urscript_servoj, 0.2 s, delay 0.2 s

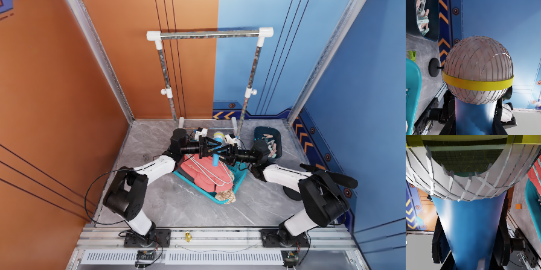R joints 27 91 44 52 -60 94, 285 0 258, 7 100 4, 2 4 -100, 29. L joints -26 94 56 33 58 -87, 325 -11 260, 10 -99 -5, 3 -5 100, 33. Camera -127 57 878, 64 0 -76, 0 -100 0
servoj([0.4629, 1.5802, 0.7629, 0.9108, -1.0414, 1.6464]) # right
rq_move(176) # right
servoj([-0.4605, 1.6412, 0.9719, 0.5738, 1.0115, -1.5175]) # left
rq_move(167) # left

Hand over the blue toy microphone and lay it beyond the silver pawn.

servoj([0.4686, 1.5787, 0.7615, 0.8929, -1.0450, 1.6394]) # right
rq_move(114) # right
servoj([-0.4601, 1.6404, 0.9715, 0.5890, 0.9946, -1.5200]) # left
rq_move(255) # left
